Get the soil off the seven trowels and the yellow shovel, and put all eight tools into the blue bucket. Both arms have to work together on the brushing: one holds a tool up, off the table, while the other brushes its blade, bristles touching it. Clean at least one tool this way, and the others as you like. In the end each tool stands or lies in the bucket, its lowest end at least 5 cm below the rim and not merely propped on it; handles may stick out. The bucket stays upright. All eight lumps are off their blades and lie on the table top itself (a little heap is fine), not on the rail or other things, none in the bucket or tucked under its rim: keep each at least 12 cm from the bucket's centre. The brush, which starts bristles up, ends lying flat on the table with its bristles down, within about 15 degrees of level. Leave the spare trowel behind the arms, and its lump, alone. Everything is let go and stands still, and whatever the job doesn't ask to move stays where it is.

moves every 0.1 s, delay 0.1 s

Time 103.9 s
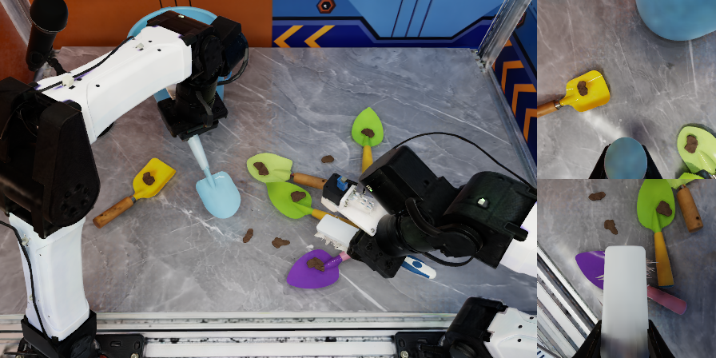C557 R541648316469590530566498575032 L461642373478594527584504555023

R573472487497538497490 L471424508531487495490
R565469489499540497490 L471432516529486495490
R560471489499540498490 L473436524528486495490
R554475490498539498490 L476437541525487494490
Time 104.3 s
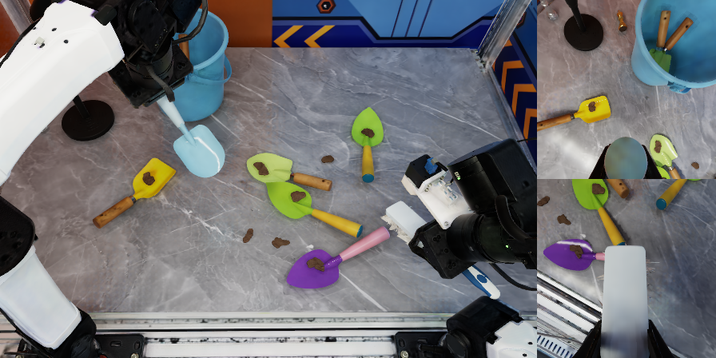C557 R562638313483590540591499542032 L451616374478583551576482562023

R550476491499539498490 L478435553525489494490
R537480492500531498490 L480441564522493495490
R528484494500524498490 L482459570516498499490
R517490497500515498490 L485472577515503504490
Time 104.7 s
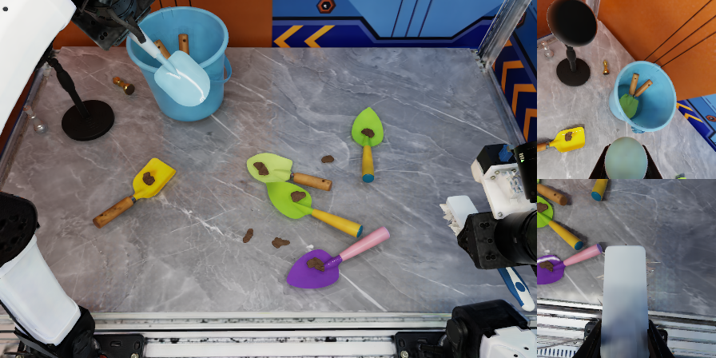C557 R575633310498590543600499507032 L442592390476568569567460563023

R510492499501509498490 L486476579516506507490
R505493501501505498490 L490483574517509510490
R504493503502503499490 L494484571520510511490
R504493504502503499490 L504505563514511514490
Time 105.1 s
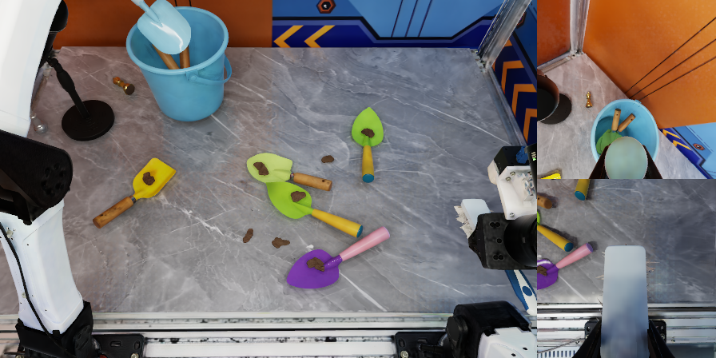C557 R577632309501591541600499500032 L435586409472557578572459556023

R503493504502502498490 L513524560509511517490
R502494504 L522551553499510520490
R502497503 L527570547493509522490
R502499502 L531579540488509522490
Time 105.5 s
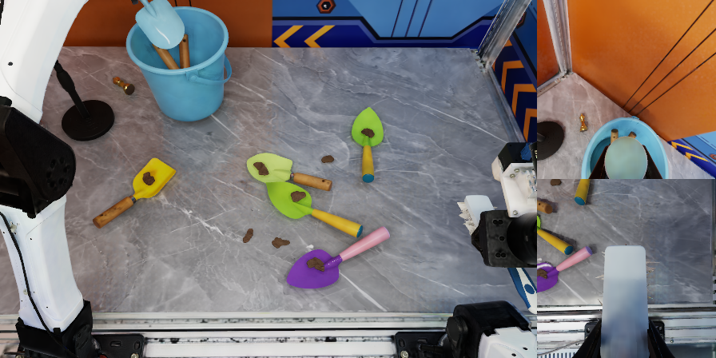C557 R578631310503590543600498499032 L438597421469553579583474549023

L533582535487509522490
L528577531488508521490
L524573528488506521490
L518559523491505517490
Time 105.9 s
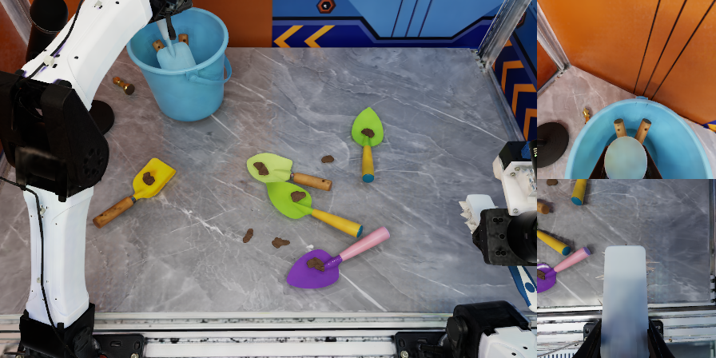C557 R578631310504590543600497498032 L447622428464559572590502543023

L514546520494504514490
L509528514497503510490
L506514513500502507490
L505507511502501504490
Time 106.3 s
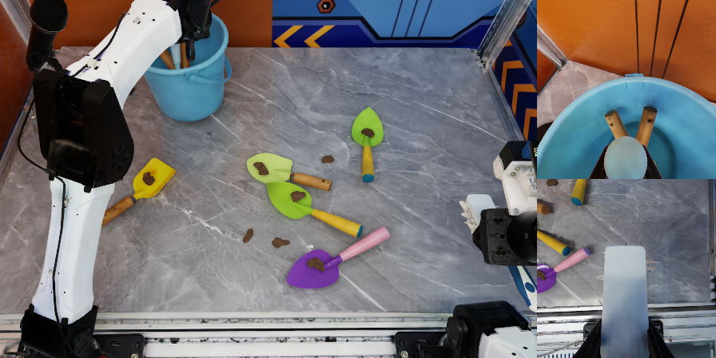C557 R578631310504590543600497498032 L450633431460561568591516539023

L504508509502501502490
L505511508
L505512508
L505512508
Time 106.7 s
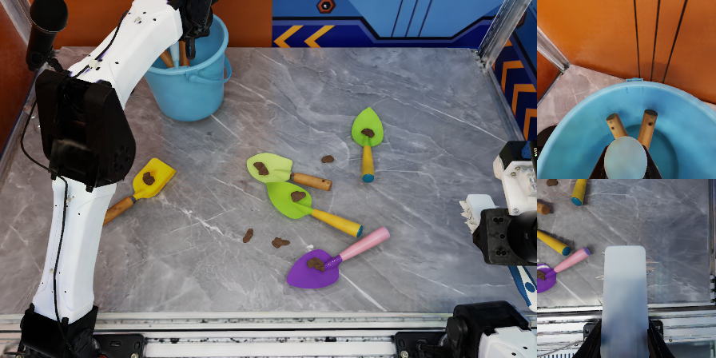C557 R578631310504590543600497498032 L450632431459560569591517539023

L506512508
L505512508
L504512506
L502507503
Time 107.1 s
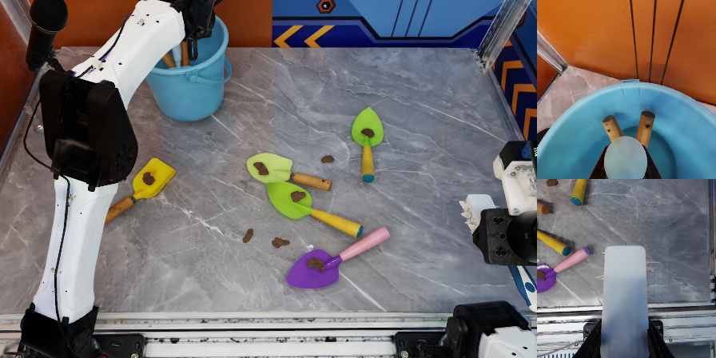C557 R578631310504590543600497498032 L451635433460559570591517538023

hold
hold
hold
hold
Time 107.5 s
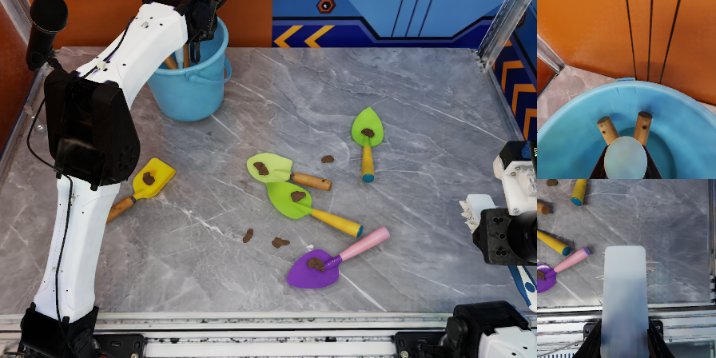C557 R578631310504590543600497498032 L452636434460559570591517538023

hold
L499498499
L499498499
L499498499
L499498499
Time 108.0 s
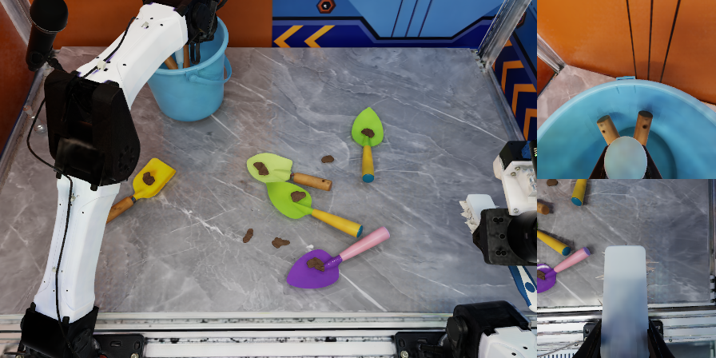C557 R578631310504590543600497498032 L452636433460559570591517538023

L500497500
L500497500
L500496500
L500496500
L500496500
L500496500
L500496500
L500496500
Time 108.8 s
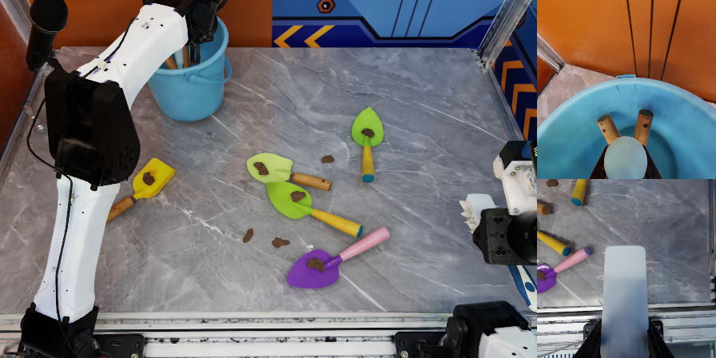C557 R578631310504590543600497498032 L451636433459560569591518538023

L500496501
L500496501
L500497501
hold
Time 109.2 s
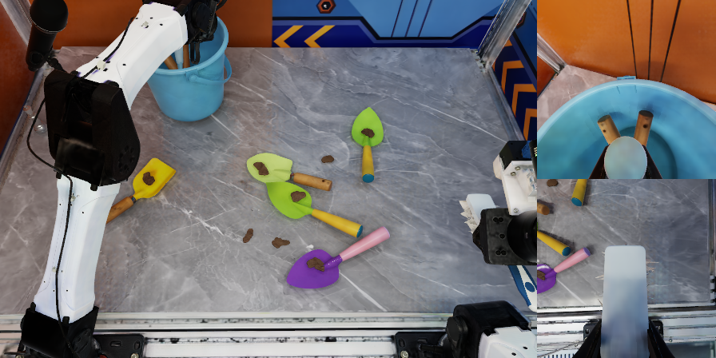C557 R578631310504590543600497498032 L451635433460559570591517538023

hold
hold
L500501500500500500516
L500501500500500500516
L500500500500500500514
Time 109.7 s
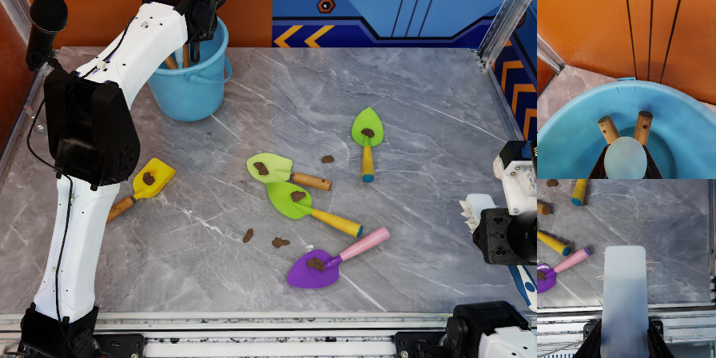C557 R578631310504590543600497498032 L451635433459559570591517538038

hold
hold
hold
hold
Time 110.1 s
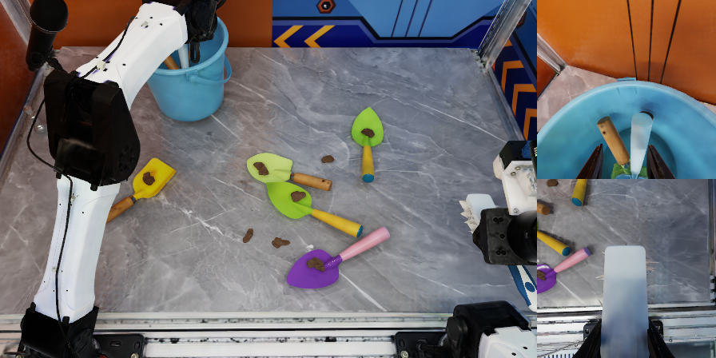C557 R578631310504590543600497498032 L451635433459559570591517538038

hold
L502494496
L504487493
L509473485502500499500
L513458478503500499500
L526460470504502498500
L536466465504504498500
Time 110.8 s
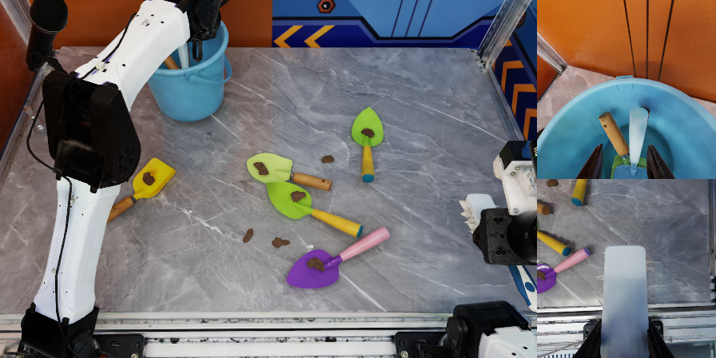C557 R578631310504590543600497498032 L456629429461558571591517537038

L548489460502506498500
L557511459500508498500
L561528460499509498500
L561533462500509497500
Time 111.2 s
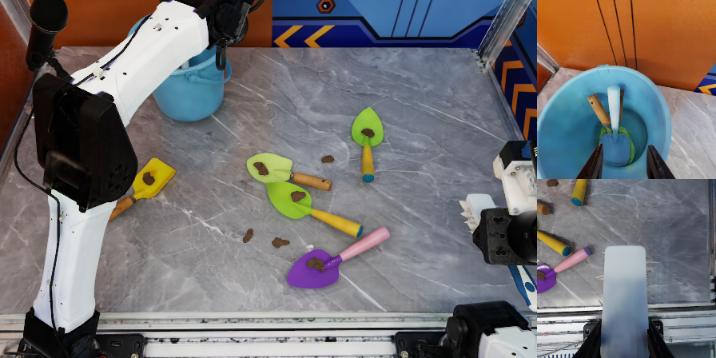C557 R578631310504590543600497498032 L474627416469558575595516527038

L559530463503508495500
L557523464505508492500
L556519464506508490508
L557518464506508488508
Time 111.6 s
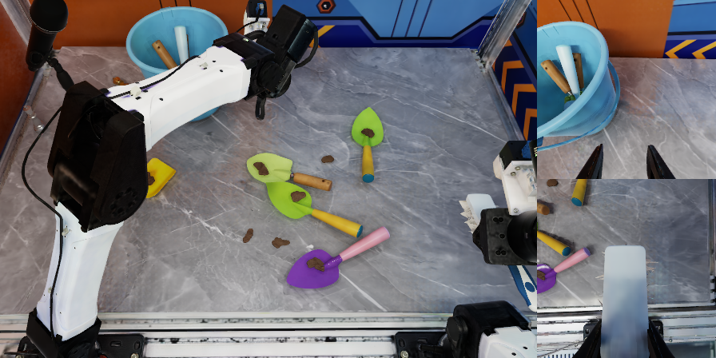C557 R578631310504590543600497498032 L495640402480559578598515514042

L557520464505507487509
L558523463504508487505
L558526463503507487508
L559531464503507488506
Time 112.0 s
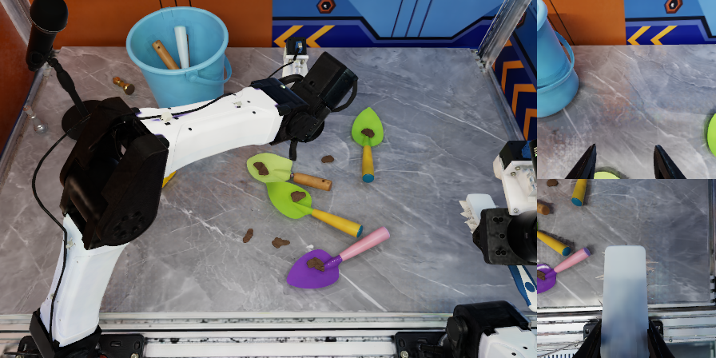C557 R578631310504590543600497498032 L514646389496557582600504502052

L560536465502507490506
L560547466501507493500
L558554466499506496500
L559550468500506496500
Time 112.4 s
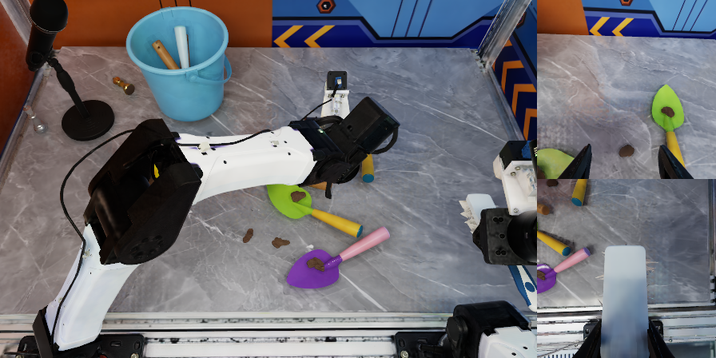C557 R578631310504590543600497498032 L535655376510555583600495492058

L550535476501504495500
L539525482501502495500
L520515492501500497500
L507512500
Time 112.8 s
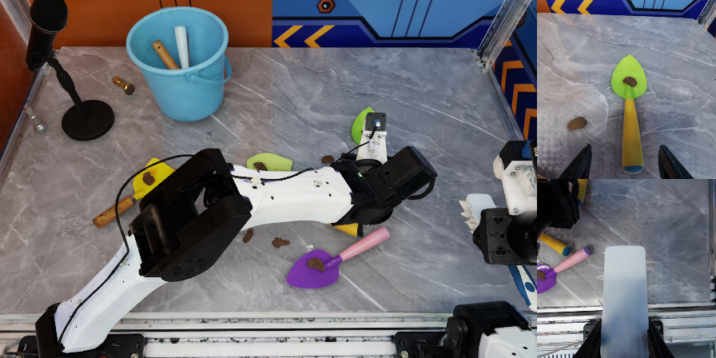C557 R578631310504590543600497498032 L551662367518554582598491484058

L498513504
L497514504
L497514503
L497515503
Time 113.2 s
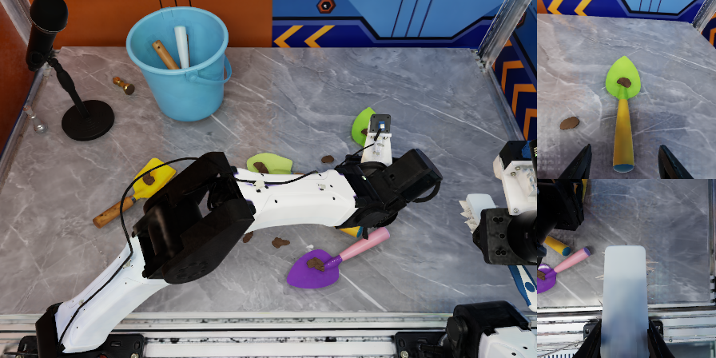C557 R578631310504590543600497498032 L551661367518553583598490485058

L497514503
L498510502
L499504501
hold
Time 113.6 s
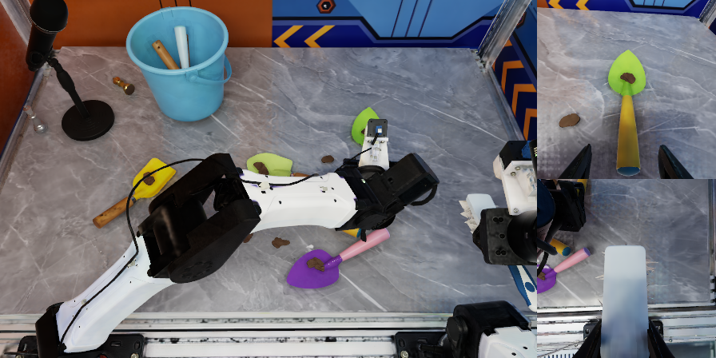C557 R578631310504590543600497498032 L550665368516554583599491486058

L501497500
hold
hold
hold
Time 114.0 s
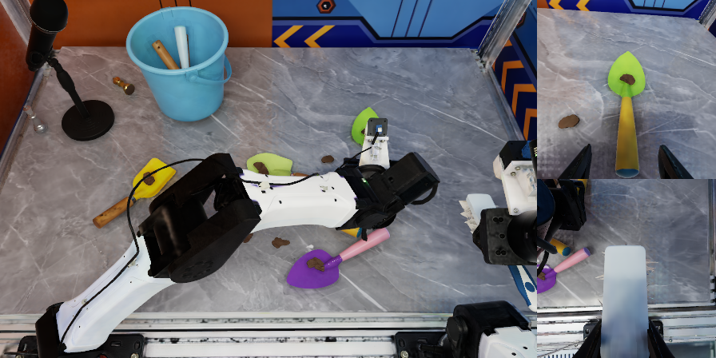C557 R578631310504590543600497498032 L550665368517553583599491486058

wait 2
L501507503500499500500
L503514506
L505524509501498500500
L505532510
L503529509
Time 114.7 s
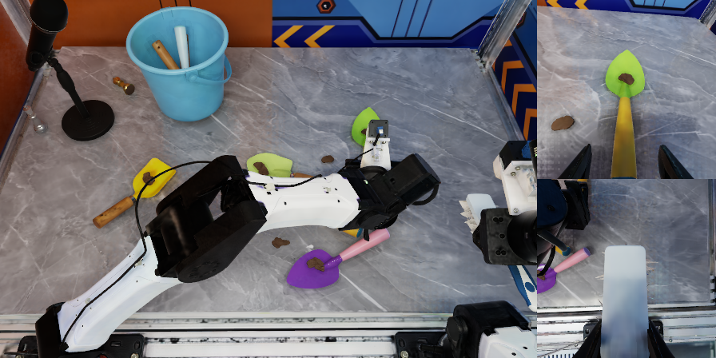C557 R578631310504590543600497498032 L552670370515553583599491488058

L503520507
L504508506
L505502505501500496500
L505502504501500497500
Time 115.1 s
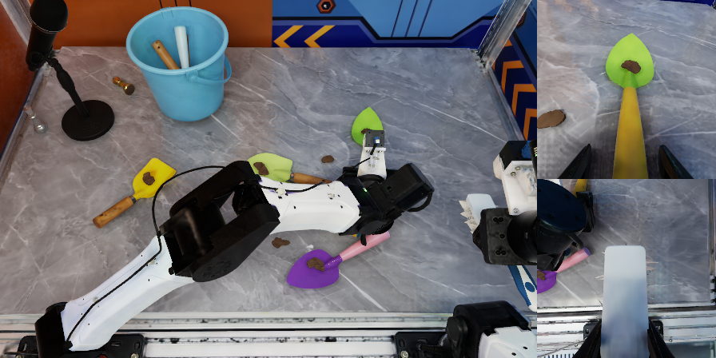C557 R578631310504590543600497498032 L552675371514553583599492488058

L503505504
L502506503
L501506502
L501504502
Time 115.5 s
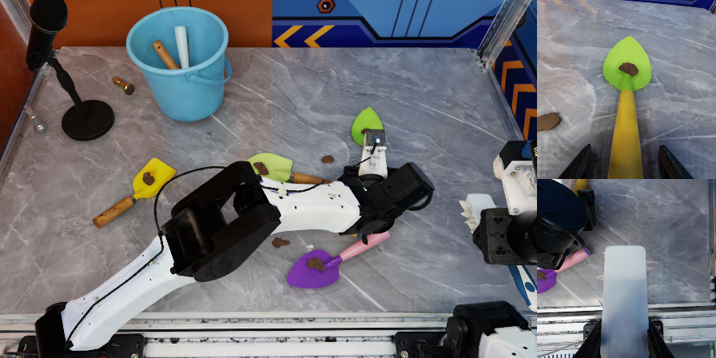C557 R578631310504590543600497498032 L552676372515553584599491488058

L501503501
L501503501
L501502500
hold
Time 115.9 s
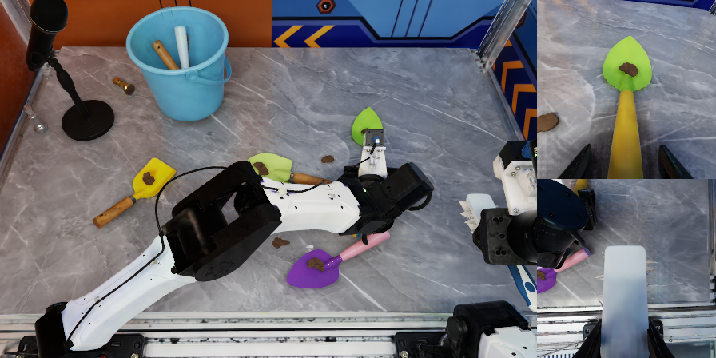C557 R578631310504590543600497498032 L553676372515553584599490489058

hold
hold
hold
L501500500500500500460
L500500500500500500460
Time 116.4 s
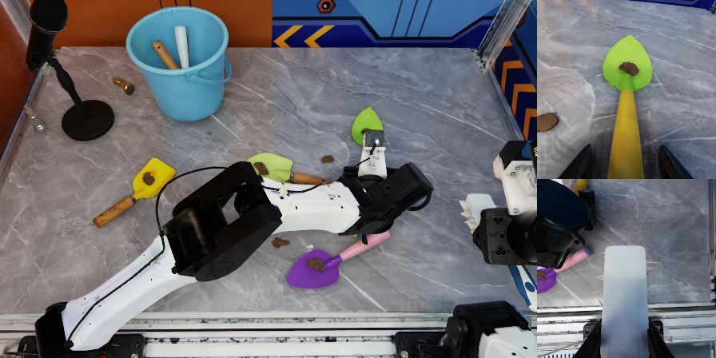C557 R578631310504590543600497498032 L553677372515553584599490489038

L500500500500500500463
L500501500500500500477
L500500500500500500478
L500500500500500500478
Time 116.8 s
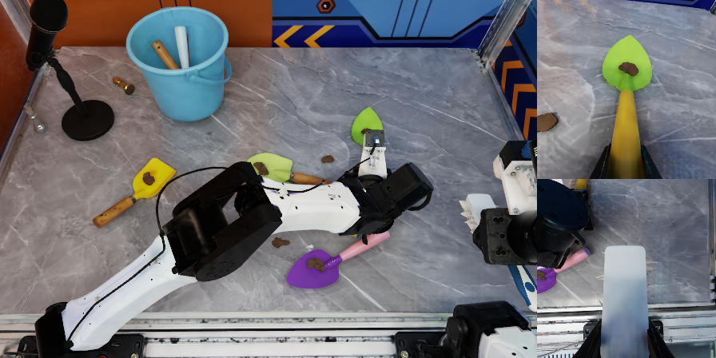C557 R578631310504590543600497498032 L553677372515553584599490489023

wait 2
L500494500
L500487500
L499468500
L499450500499501501490
L491441501496509504490
L483434502493517506490
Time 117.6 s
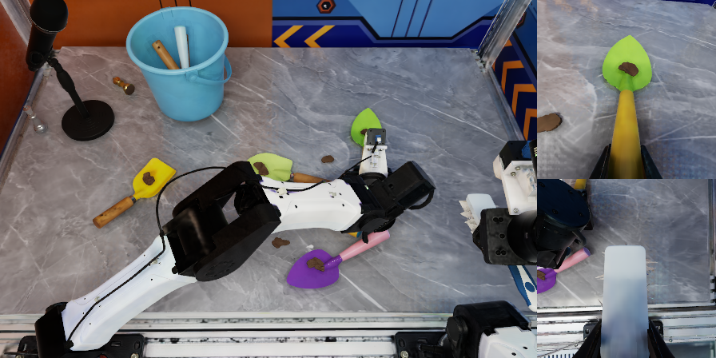C557 R578631310504590543600497498032 L552675372514556582599495487023

R498506509497496500490 L473438503490526509490
R496511517493492499490 L467450504489532511490
R492521535487482499490 L467466500488537514490
R488530548482474500490 L470478493487541516490
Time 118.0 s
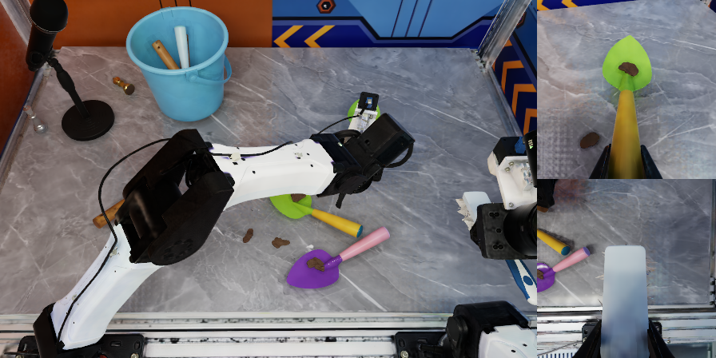C557 R577633314503593536600496504032 L541660376525567570594500466023

R485535556481468503490 L474480487486544517490
R483535559483463506490 L476476483485545516490
R482529560488461511490 L473471481484546514490
R482524561491461514490 L472465483484545511490
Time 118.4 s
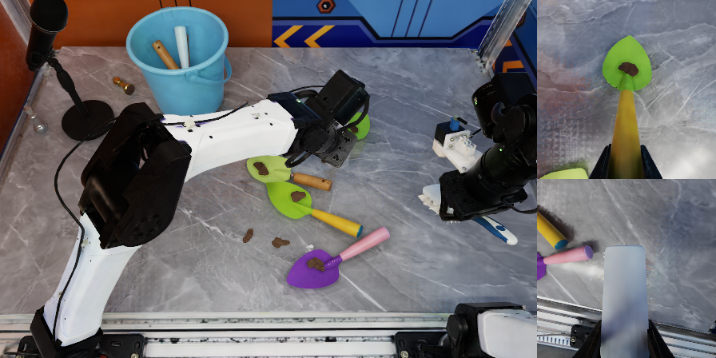C557 R574647332493599507594505534032 L531660377533583545574507434023

R481524560491461517490 L467468482484545507490
R480527556490461519490 L462478479483546505490
R480527550490463522490 L468500476485538504490
R481525543490465523490 L478517474487531502490
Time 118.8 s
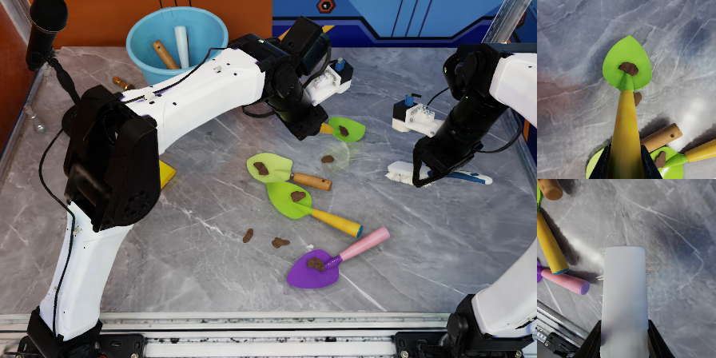C557 R569658356478597491574522563032 L518651378539590522547501412023

R484516525491473520490 L492524474490522501490
R487508508492480516490 L502523476492515499490
R490498490492488512490 L505514480494510498490
R493494485493493509490 L506505485496507497490
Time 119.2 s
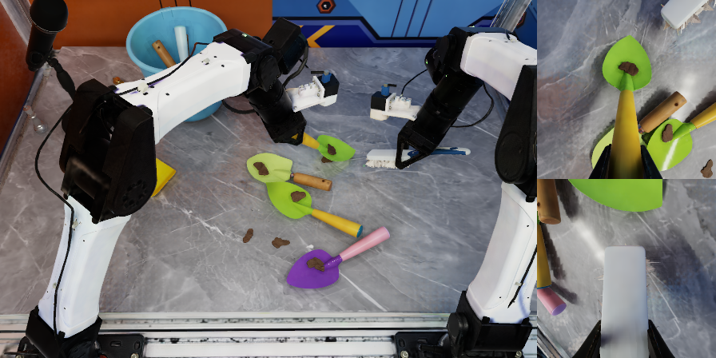C557 R566664367469593482554533577032 L515658375539591511534496406023

R495495484493497507490 L504503486496505498490
R496497484492498505490 L503503487496505499490
R497497485493499504490 L503503487496504499490
R497497485493500504490 L502503488497504499490
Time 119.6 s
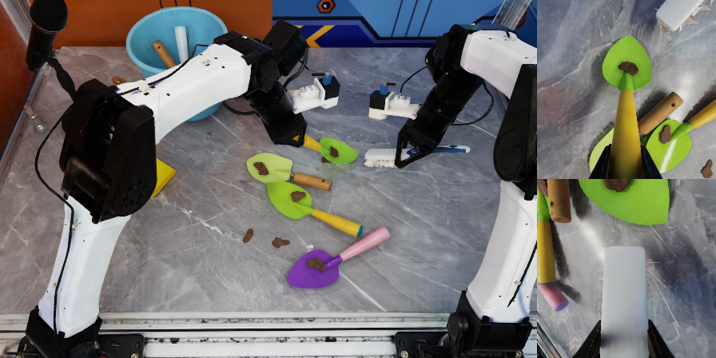C557 R566663366467593481551534579032 L515658374541591509532495405023

R497498487493500504490 L502502490497502499490
R498499490495500503490 L500501493
R498500493496500501490 L499498496
R499500497 L498498497
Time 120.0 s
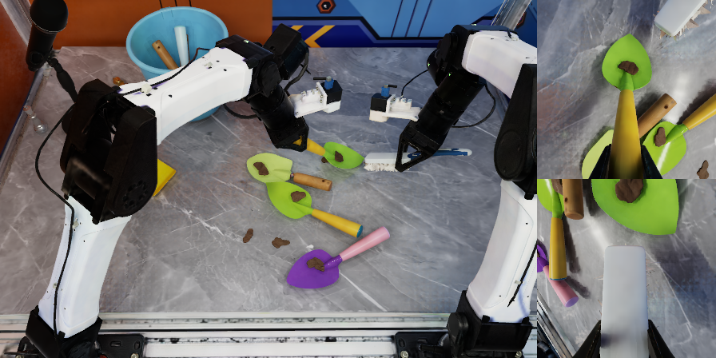C557 R565663364464590476550540577032 L517659373543590506529493405023

L497498499
L497498499
L497498499
L497498499
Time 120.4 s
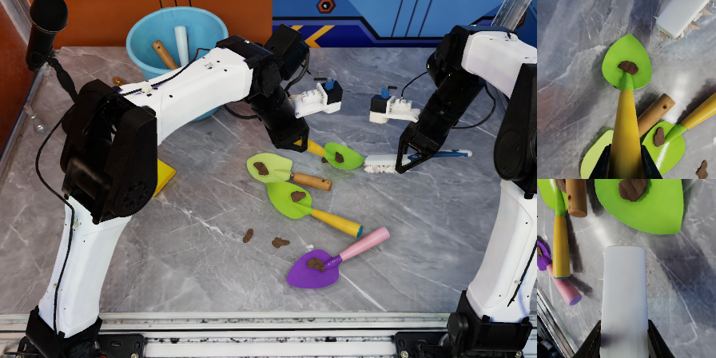C557 R565663363464590475550541576032 L517659372543590506529492405023

L497498499
L497498499
L497498500
L498499501
L499499502
L500499502
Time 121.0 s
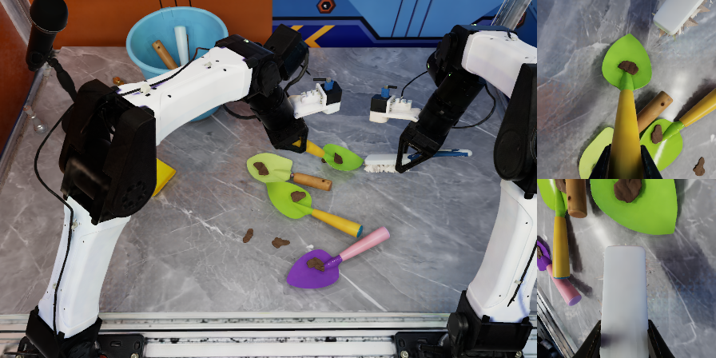C557 R565663363464590475550541576032 L516659372542591505529492405023

L500499502
L500499502
L500499502
L500499502
L500499502
R490499510
R480497520
R468496530500500501490
R459495531
R457499525496501502490
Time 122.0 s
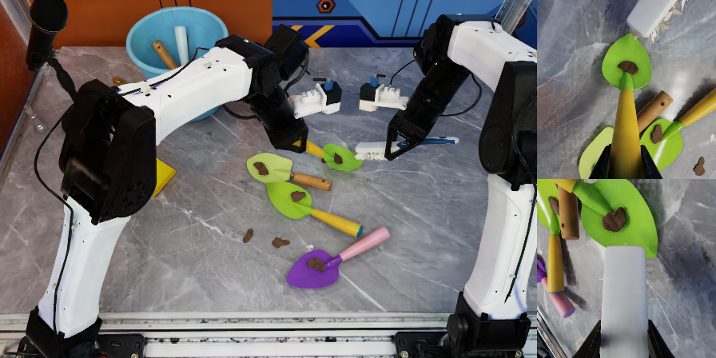C557 R558662374466591478550537578032 L516659372542591505529492405023

R458503518495502502490
R470510503494502502490
R481514493495503502490
R492510490496503501490
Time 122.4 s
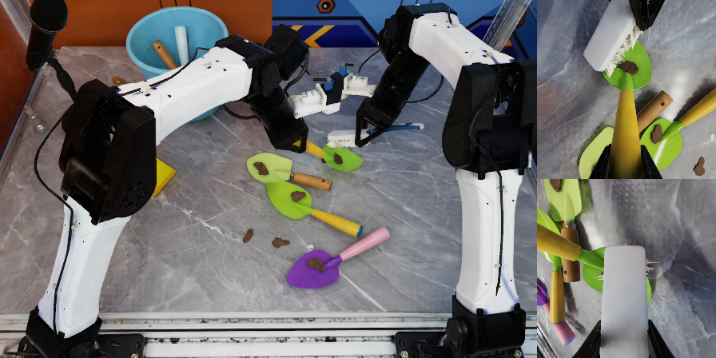C557 R547664379465591476549539578032 L516659372542591505530491405023

R495507493498502501490
R498506495 L501499502
R498506495 L502499501
R498506495 L501499502
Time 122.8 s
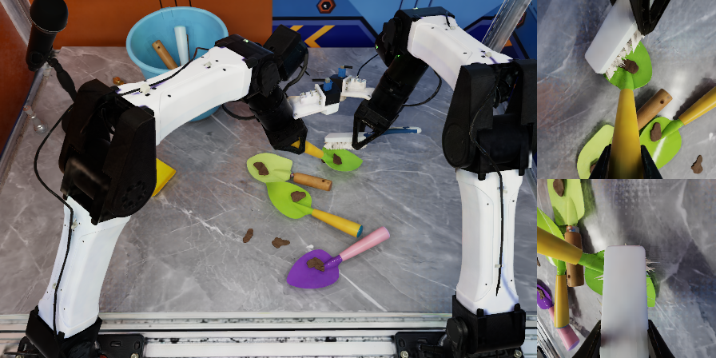C557 R547665379463590476550541576032 L516659371541591504530491405023

R498506495 L501499502
R501508492 L502499502
R504510489 L502499501
R509512484 L502499501
R514514480497499498490 L502499501
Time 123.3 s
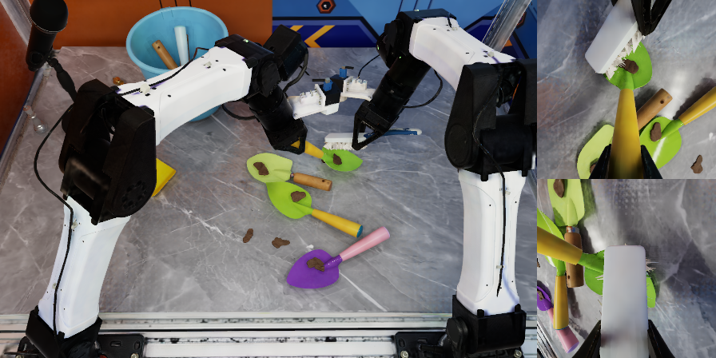C557 R547665378461590479551540576032 L516659371541591504530491405023

R519515476496498497490 L501499501
R521515476497497497490 L501499501
R523512477499497497490 L502499501
R527511474498496495490 L501499502
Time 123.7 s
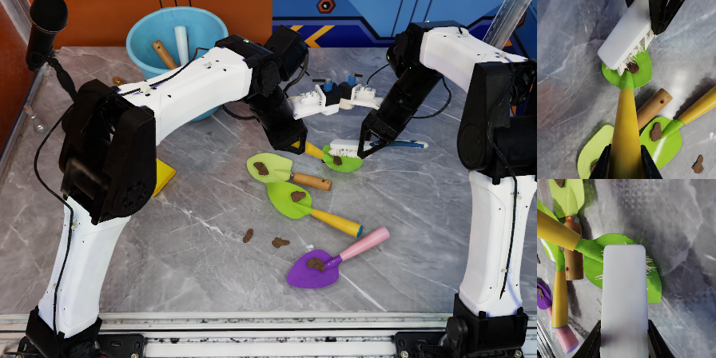C557 R550667374458588479550542575032 L516659371541591504529491405023

R529511471497496494490 L501498503
R532511470496496493490 L499497505
R534511469496496492490 L497497508
R531507472498496494490 L498498505
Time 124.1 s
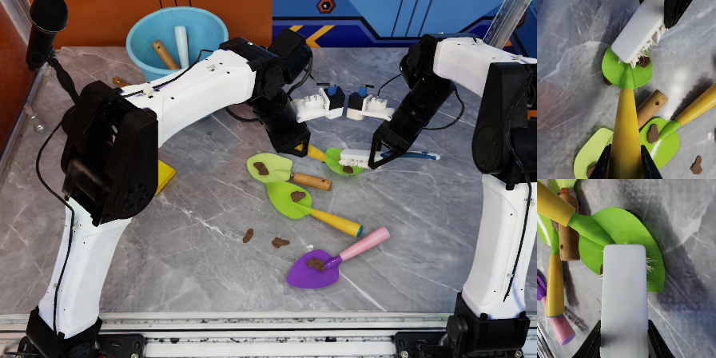C557 R556670368458588477551544574032 L517659370541591504528492404023

R531500472499496494490 L499498504
R533494472500495495490 L499498503
R542485471499495495490 L499498503
R547476471500496496490
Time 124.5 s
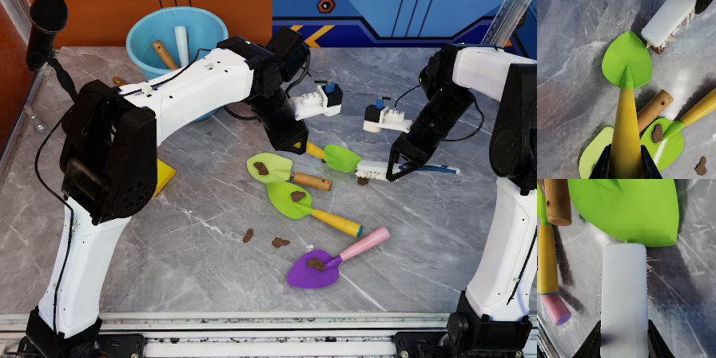C557 R566671361461589475552544574032 L515659373541591507530494405023

R545470473501496497490 L504499493
R540469472501495498490 L505499491
R524477476500494499490 L504499492
R511486482499494499490 L503499493
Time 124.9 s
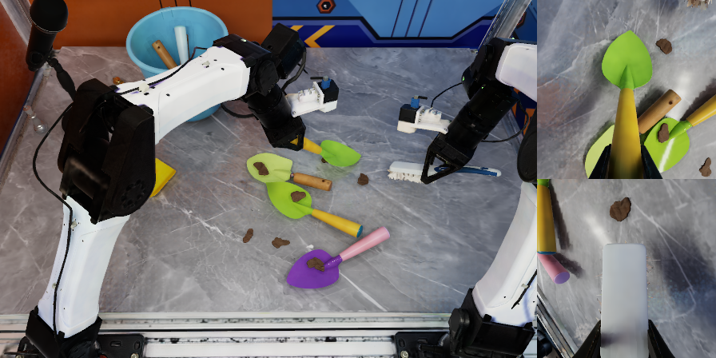C557 R579663357462590477553541574032 L515659374541591507531494405023

R503491487499495499490 L503499494
R500492490500496499490 L502499495
R500492491500496499490 L501499497
R500492491500497499490 L501498499
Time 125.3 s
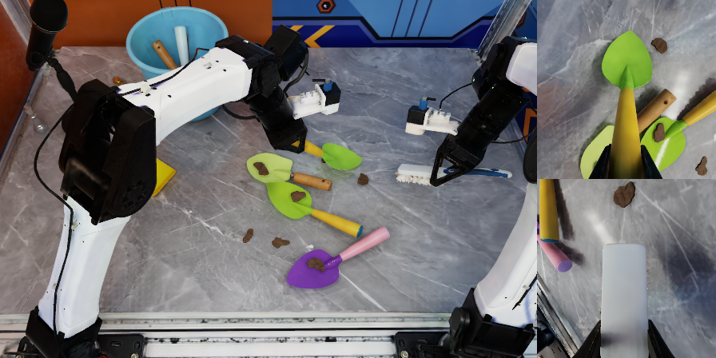C557 R580663356463590475552542574032 L516659372541591506530492405023

R500493492
R499495494
R499498496 L501498501
R499501498
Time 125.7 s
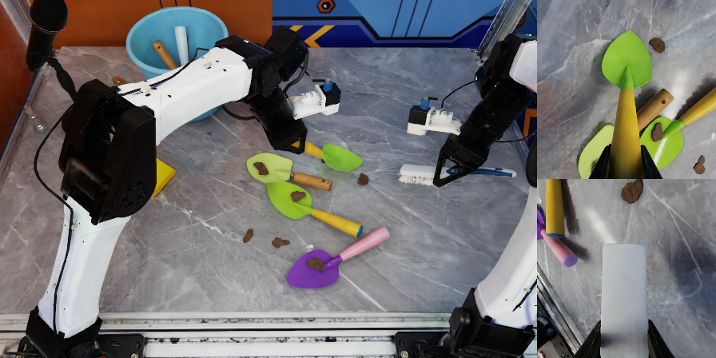C557 R580661354464590475551541576032 L516659372541591505530492405023

hold
hold
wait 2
L496491500
L493482499
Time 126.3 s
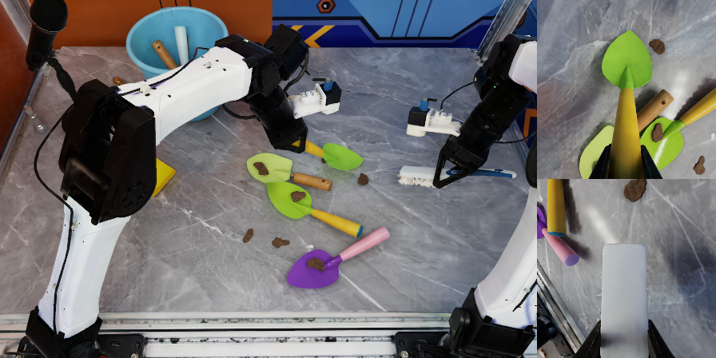C557 R580661353464590475551542576032 L516659372541591505530492405023

L482463504506501503490
L473447509512502505490
L460438520521504510490
L450438529528505515490
